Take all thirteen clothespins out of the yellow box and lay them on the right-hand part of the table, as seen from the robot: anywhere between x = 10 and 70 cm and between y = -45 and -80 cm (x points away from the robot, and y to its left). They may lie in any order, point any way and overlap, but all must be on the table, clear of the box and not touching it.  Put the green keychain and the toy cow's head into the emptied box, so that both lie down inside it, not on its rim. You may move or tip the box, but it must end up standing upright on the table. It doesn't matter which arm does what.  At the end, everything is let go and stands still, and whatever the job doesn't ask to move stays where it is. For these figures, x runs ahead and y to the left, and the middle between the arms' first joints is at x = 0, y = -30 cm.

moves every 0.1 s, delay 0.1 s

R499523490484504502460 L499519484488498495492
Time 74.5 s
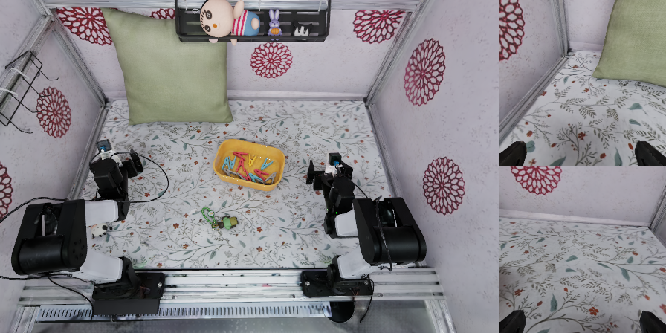C559 R568698369500522598600493501088 L393696372466530589594503534088

R499547479467509505460 L499539467475495489492
R489542473458512507465 L496540444466491483495
R479530471453513509485 L494536428461488479500
R471515473454513510492 L492524423461486477500
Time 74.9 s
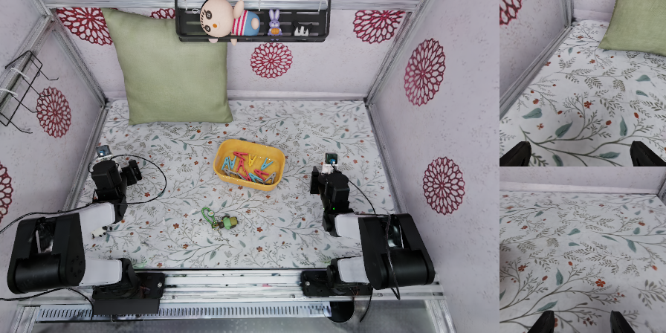C559 R564704366502544590600498499039 L392703362466550579592502539081

R469510471454513511500 L494516425463487477500
R468510469452513511500 L496514427463487476500
R468509468452513510500 L498512426464488476500
R467510469452512510500 L497510428465488476500
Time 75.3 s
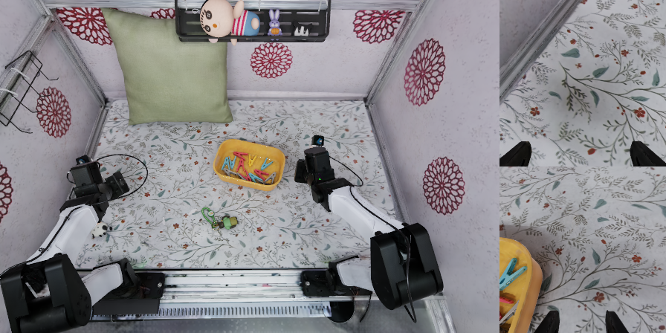C559 R550699365500572569599509491035 L387704343468578555585498553080

R464506468453511510500 L497505430466488477500
R464503474457509510500 L495503438470489479500
R465499479461508510500 L494503445472491481500
R473499489473505507500 L495503460480493486500
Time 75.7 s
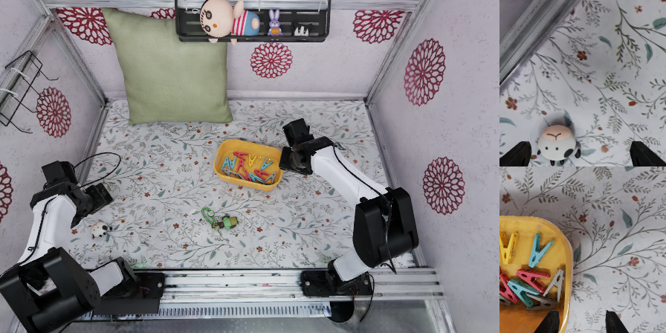C559 R537698365495593537597514479035 L381705325479595525574499567080

R479498496483503505500 L495500475487495490500
R489500493489501502500 L500498487493498494500
R494501492493501501500 L502496494497500496500
R497502491494500500500 L503496496
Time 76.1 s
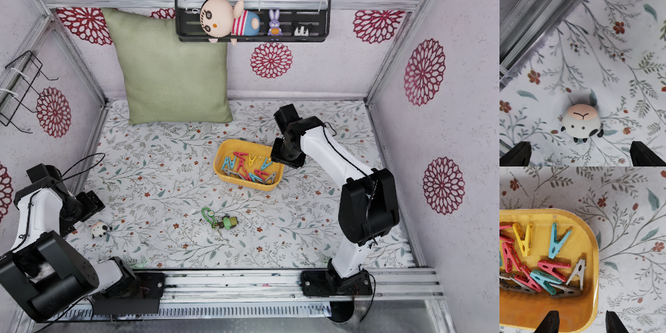C559 R531696366490597523595516474035 L379706318486598511570501572080

R498502492495500500500 L502496497
R498501493496500500500 L502496498
R498501495497500500500 L502496498
R498501496 L502496499
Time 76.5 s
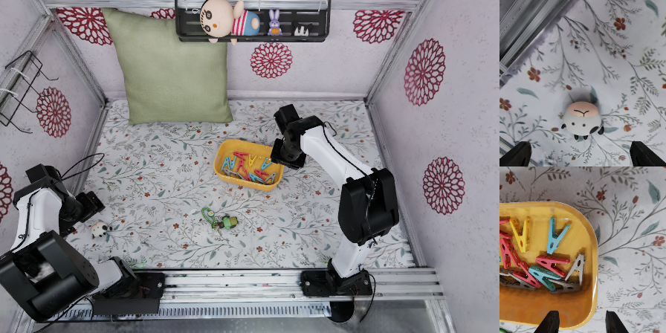C559 R531697365490597521595515473035 L379705318488599511570501572080

R498501498 L501497499
hold
hold
hold
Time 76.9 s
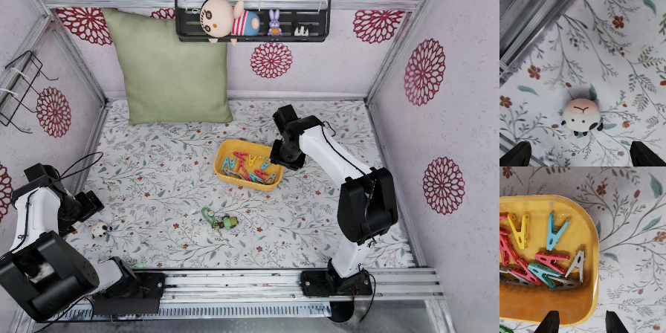C559 R530697364490598519595515473035 L380705317489599510570500571080

hold
hold
R500511510503498501500 L498510504503497503500
R499523518507497502500 L497519507506495505500
R501543520506497502500 L499536505505495504500
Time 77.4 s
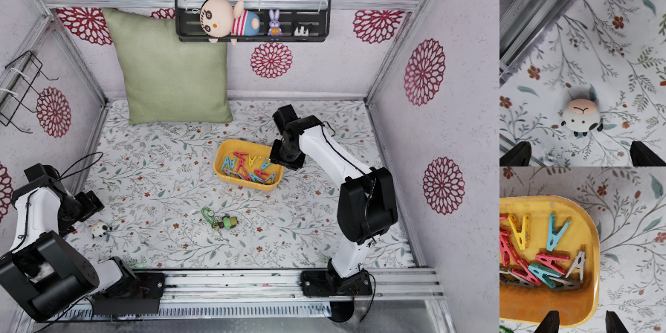C559 R530698365490597520595516474035 L379706318488599511570500572080

R503559516503497501500 L500546503504496503500
R505556509499498499500 L502543499501497501500
R506546503498499498500 L504539496498498499500
R504524502 L502524498
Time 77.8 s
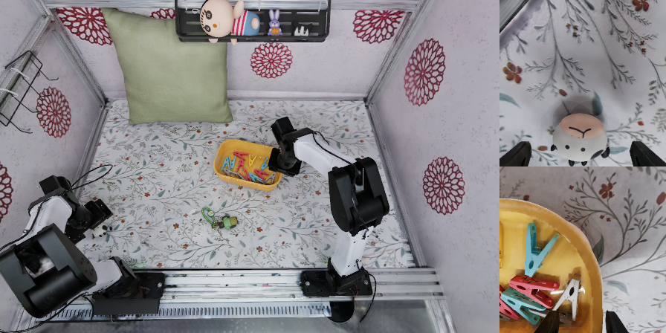C559 R530714367490598518596514475035 L381718316489599511567500574080

R503510502 L501513499
R503505502 L500506500
R504504500 L501505499
R504505499 L502505497
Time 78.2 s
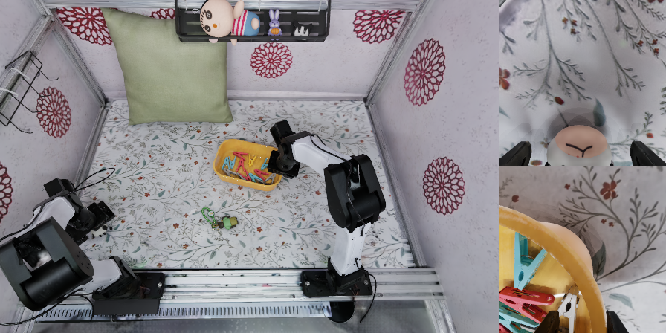C559 R530717368490598519596515475035 L381722316489599511567499574080

R504505498 L503505497
R504504498 L503505497
R504503499 L501503498
R503501500
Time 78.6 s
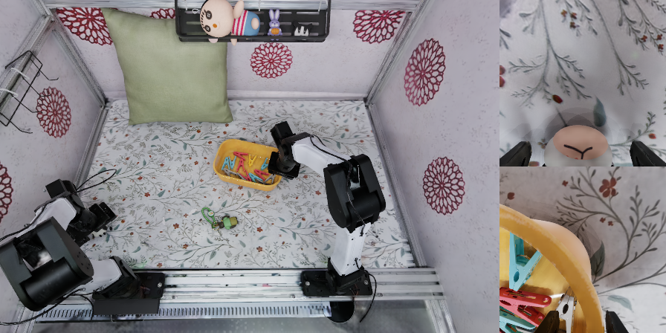C559 R530719367490598519596514476035 L382723316489599510566499575080

hold
hold
hold
hold
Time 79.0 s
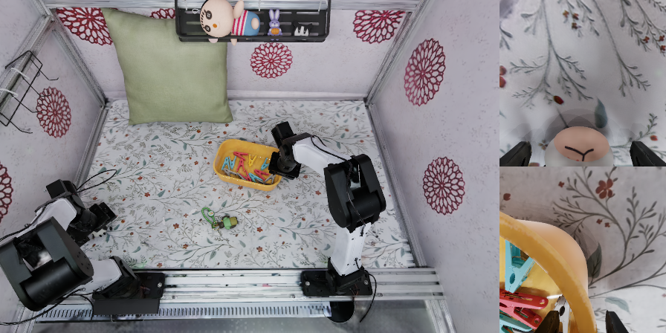C559 R531719367490598519596514476035 L381723316488599510566500575080

hold
R500499500500500500466 L501500499500501500460
R500499500500500500466 L501500500500501500460
R500499500500500500486 L501500500500501500460
L500499501500501500460
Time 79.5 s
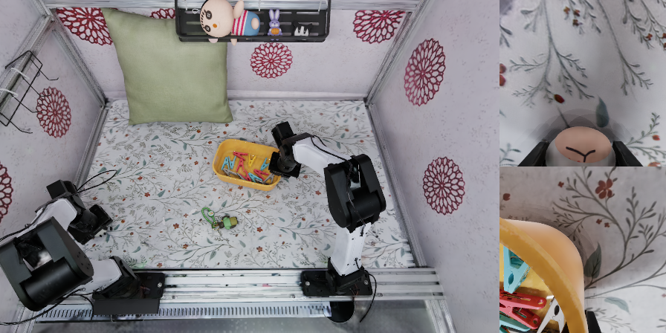C559 R531719367490598519596514476004 L381723315488599510566500575050

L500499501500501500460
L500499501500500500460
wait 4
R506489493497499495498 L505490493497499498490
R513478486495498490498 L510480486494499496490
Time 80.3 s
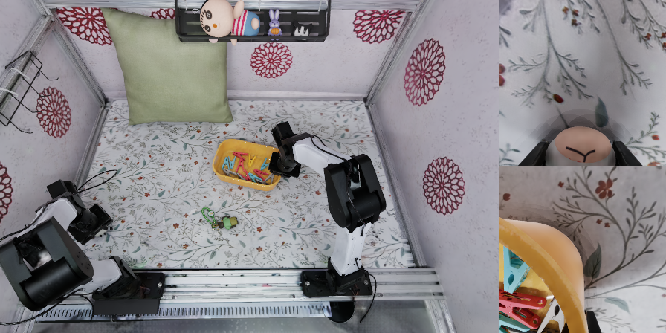C559 R531719367490598519596514476004 L382723315489599510566500575050

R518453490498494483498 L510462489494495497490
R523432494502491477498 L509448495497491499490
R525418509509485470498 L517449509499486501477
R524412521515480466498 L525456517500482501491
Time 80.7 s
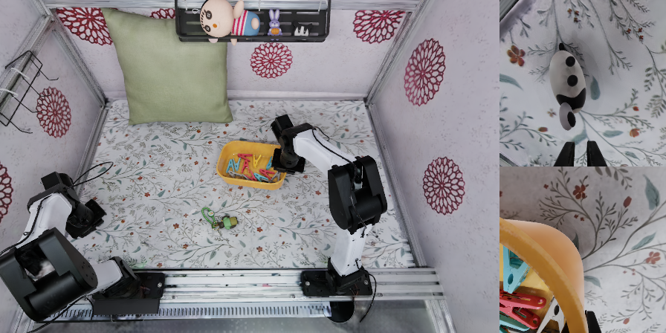C559 R536708366505599516598498481004 L384712316489599508564501577005

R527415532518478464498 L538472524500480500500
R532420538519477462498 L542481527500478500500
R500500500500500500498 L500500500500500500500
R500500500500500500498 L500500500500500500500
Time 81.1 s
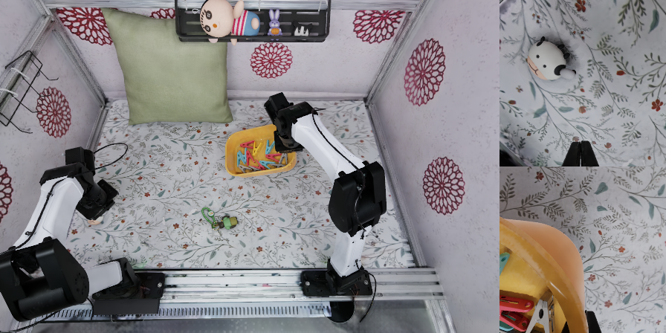C559 R541686376527590535596472499004 L395702326487599510559500581000

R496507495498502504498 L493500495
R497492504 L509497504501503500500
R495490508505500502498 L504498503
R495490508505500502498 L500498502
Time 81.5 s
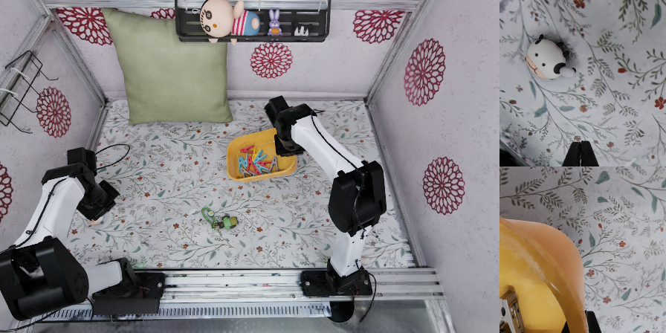C559 R542690373527592530596472500004 L395702325487599509560501580000

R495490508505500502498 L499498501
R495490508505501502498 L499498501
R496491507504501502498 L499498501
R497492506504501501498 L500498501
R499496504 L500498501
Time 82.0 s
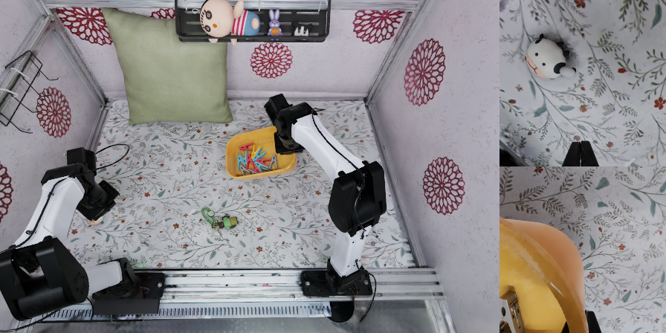C559 R541688374526591532596473500004 L395702325487599509559501580000

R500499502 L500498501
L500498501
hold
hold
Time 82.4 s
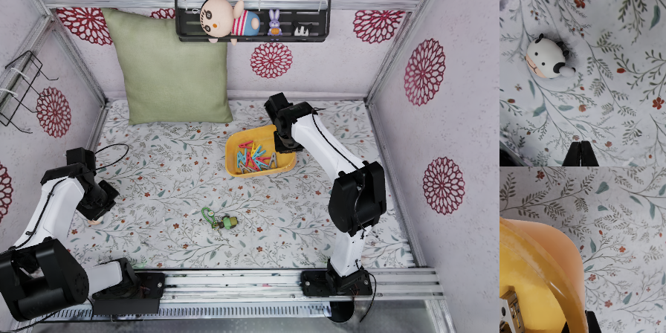C559 R541687375525591533596473499004 L395702325487599509559500581000

hold
hold
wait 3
R505487506503497494498 L499500501499515500540
R511474513507494488498 L497501503499529500540
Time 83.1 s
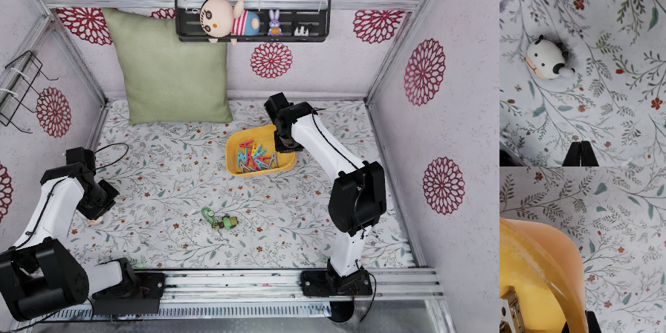C559 R541687375526590534596473498004 L395702325487599510560500580007

R521455527512487478498 L492502503498546501540
R529443537515482470498 L489503503498558502540
R534439545516481465498 L487504503498563502533
R536437550518481463498 L486504503498565501515
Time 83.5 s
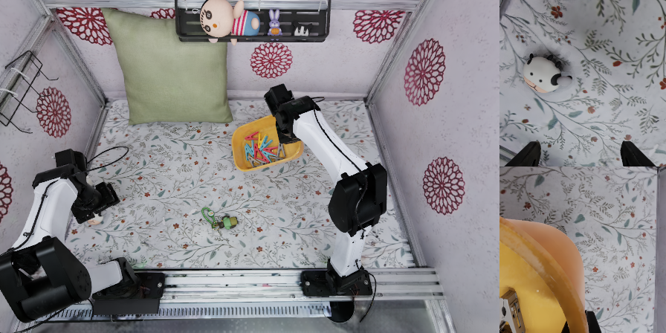C559 R545676383536580548590456505004 L391702325491599512584501554071

R539439549519483464498 L486506503498565501500
R538441547520484466498 L486506503498565500500
R535446539520486467498 L487507502497565500500
R530450535520486468498 L487507501497565500500
